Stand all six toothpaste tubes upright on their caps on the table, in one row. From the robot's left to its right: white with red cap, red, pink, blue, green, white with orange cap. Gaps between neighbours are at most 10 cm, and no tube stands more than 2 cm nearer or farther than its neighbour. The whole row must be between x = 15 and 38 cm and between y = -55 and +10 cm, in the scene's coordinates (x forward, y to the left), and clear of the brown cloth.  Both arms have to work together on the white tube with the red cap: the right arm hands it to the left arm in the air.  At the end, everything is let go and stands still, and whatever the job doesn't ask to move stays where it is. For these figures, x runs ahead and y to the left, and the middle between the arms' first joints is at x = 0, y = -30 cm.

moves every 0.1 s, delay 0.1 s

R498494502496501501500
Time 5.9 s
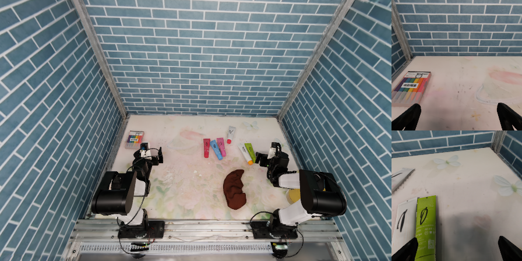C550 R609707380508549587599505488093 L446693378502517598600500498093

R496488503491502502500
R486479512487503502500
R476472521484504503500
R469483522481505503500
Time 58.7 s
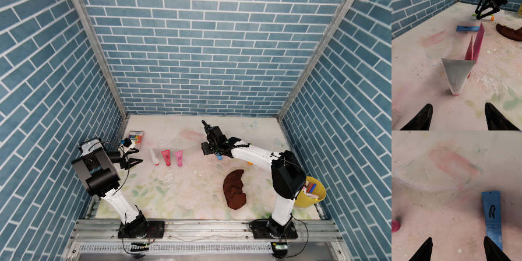C550 R524696386474582550592506539058 L434689363580547538544497410063

R537526498476501487500
R536526494475500487500
R530524494476500488500
R530525490476500488500
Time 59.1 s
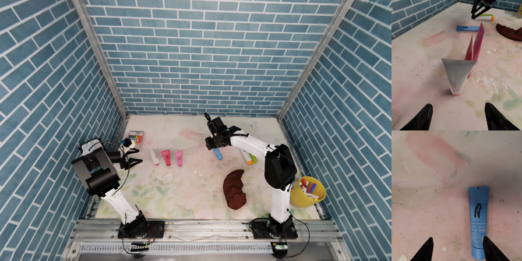C550 R530699392481590538593504536057 L434689363580547538544497410063

R531524488476501488500
R528521487477501488500
R526520486479501489500
R523517481482501491500
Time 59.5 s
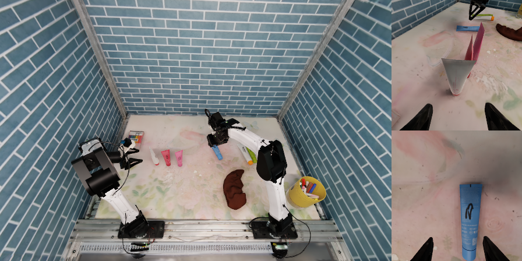C550 R534703395487596526594503535057 L434689363580547538544497410063

R523516481482501491500
R522516483481502491500
R521516487480502491500
R521516484482502491500
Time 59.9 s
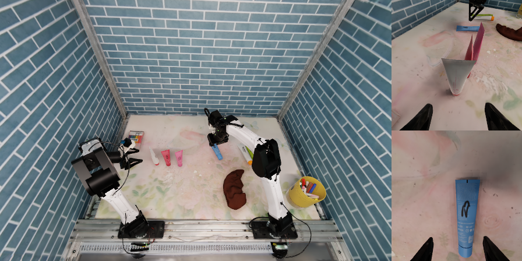C550 R535704397491598518594503534057 L434689363580547538544497410063

R522516479481502490500
R520514477480502490500
R518512480483502492500
R519512478485502493500
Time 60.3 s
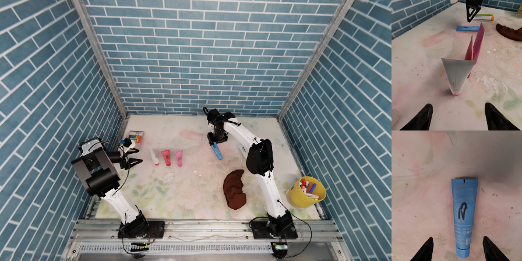C550 R536706397494599511594502533057 L434689363580547538544497410063

R520511476486502493500
R518509479488502494500
R517508482490502495500
R516508484491502495500
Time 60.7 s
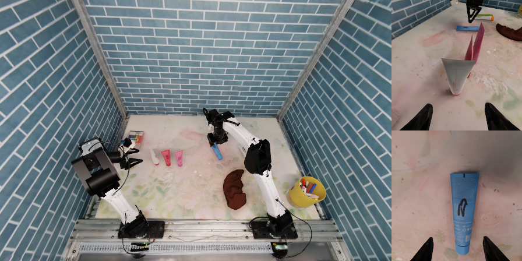C550 R537707395496600507594501533057 L434689363580547538544497410063

R514507486492502496500
R511506487493501496500
R507505490495500497500
R503504493496500498500
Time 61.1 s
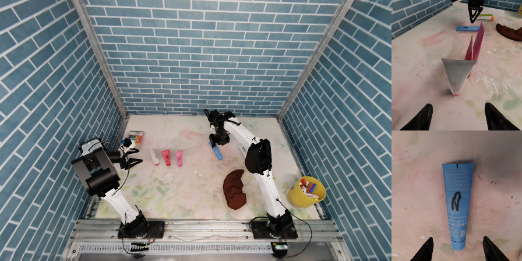C550 R540708393499600502595500532057 L434689363580547538544497410063

R501503497
hold
R498498502
R498495504
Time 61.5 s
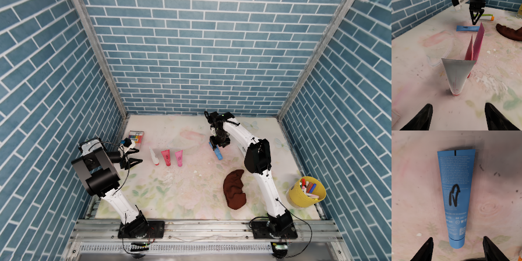C550 R541710391502600497595499532057 L434689363580547538544497410063

R497495504503500502500
R498497502
R499497502
R500497501
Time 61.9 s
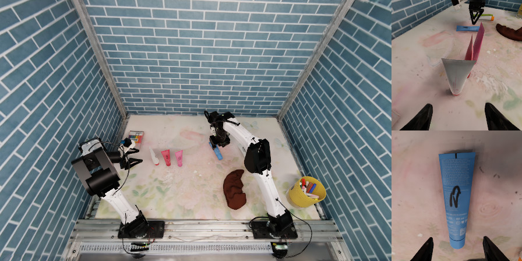C550 R541710392501600498595500532057 L434689363580547538544497410063

R500496501
R500496500
R500494500
R500492501
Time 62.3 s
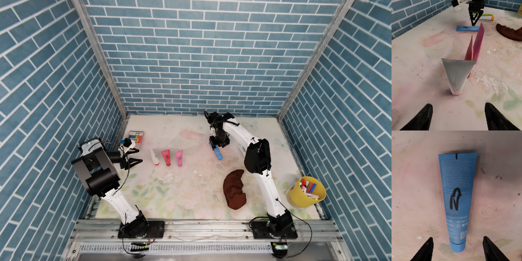C550 R540711392501600498595500532057 L434689363580547538544497410063

R500492501
R500494501
R500497500
hold
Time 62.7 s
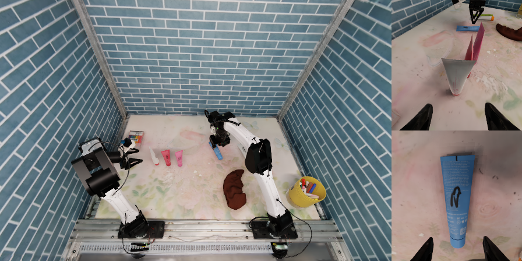C550 R540708392500600500595500532057 L434689363580547538544497410063

R500503499
R500503499
R500509501497500499500
R500515502496500498500
R499521504495499498500
R500532502492499496500
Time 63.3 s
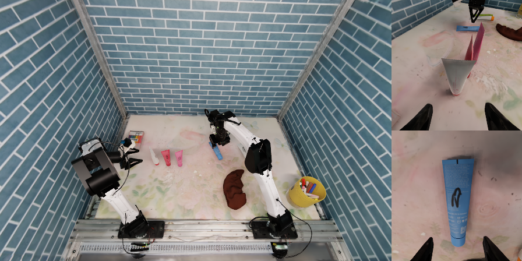C550 R539707394499600501595501532057 L434689363580547538544497410063

R502539497490499496500
R504540493489499496500
R505534491490499496500
R504531492491499496500
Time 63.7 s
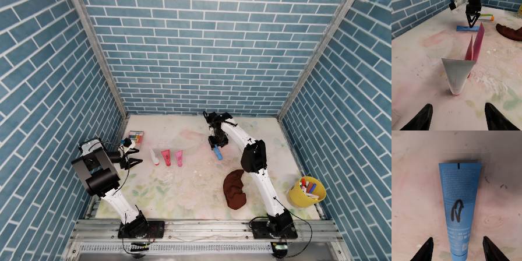C550 R539715394501600496595501532057 L434689363580547538544497410063

R503526494493499497500
R502522495494499498500
R502517495495499498500
R502516496496499498500
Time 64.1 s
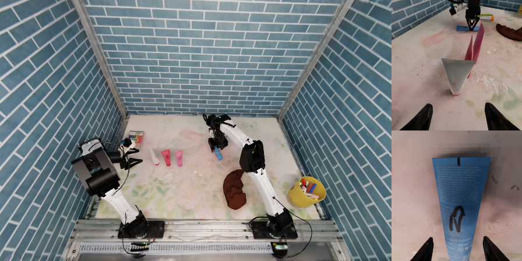C550 R540718393502600492595501532057 L434689363580547538544497410063

R503516496496499498500
R503516496496499498500
R503516496496499498494
R503516496496499498494
R502516496496499498489
R502513497497499498489
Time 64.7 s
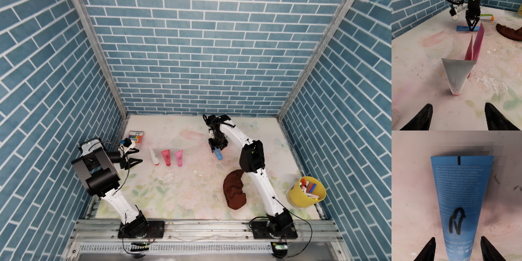C550 R540721392503599490595500532048 L434689363580547538544497410063

R501506498498500499489
R501499499500500500489
R501499500500500499489
R501499500500500499489
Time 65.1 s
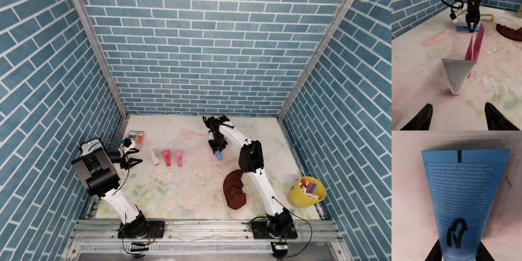C550 R540722392503599488595501532035 L434689363580547538544497410063

R501499500500500499489
R501499500500500499489
R501499500500500500489
R501499500500500500494
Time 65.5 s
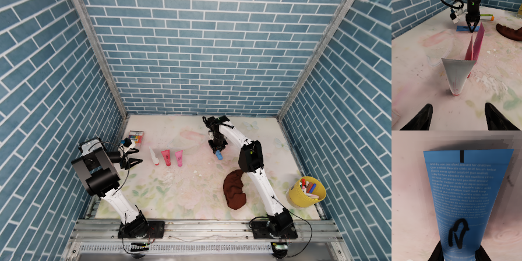C550 R540722392503599488595501532031 L434689363580547538544497410063

R501499500500500500494
R501499500500500500494
R501499500500500500504
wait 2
R500495501501500500500
R500490502502500500500
R499481504505500501500
R498472506507500502500
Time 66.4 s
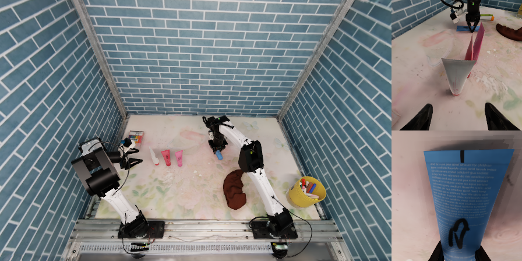C550 R540722391504599488595501533030 L434689363580547538544497410063

R496461509510500503500
R495449511512500504500
R493447510517500507500
R492448509521499509500
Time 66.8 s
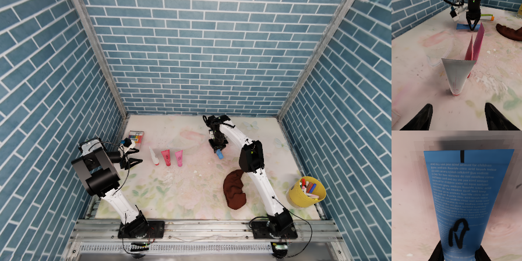C550 R541719392504599491594499533030 L434689363580547538544497410063

R488453505526499511500
R480457511532499514500
R470463512535498516500
R461465511536498517500
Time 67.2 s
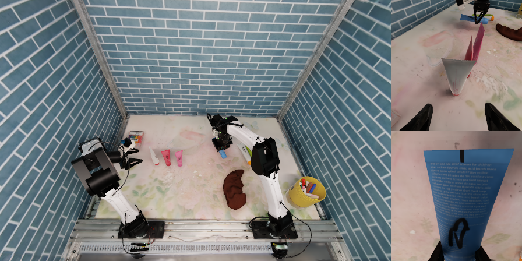C550 R544710387500600504594499533030 L434689363580547538544497410063

R454465511537498518500
R452463510537499519500
R451462508538500519500
R451460507538501520500
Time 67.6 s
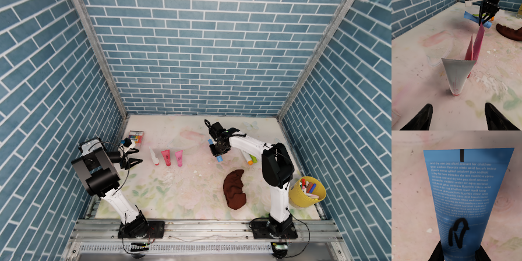C550 R536709381490596527592498538030 L434689363580547538544497410063

R449460505538501520500
R448459505538501521500
R449459505538501522500
R450458504538502523500
